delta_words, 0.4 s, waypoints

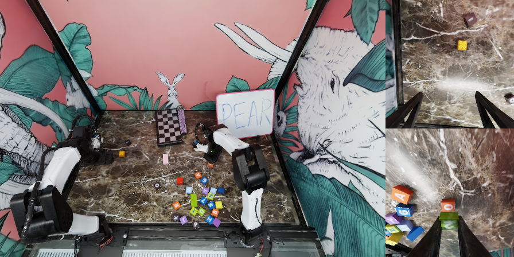R 103 842 458, 1 100 -1, 50 0 86, 29. L -436 767 411, -3 96 28, 99 0 10, 93. Camera 895, 0 78 62, 100 0 0

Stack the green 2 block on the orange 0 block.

R left 2 down 22 cw 1 close 10 L right 0
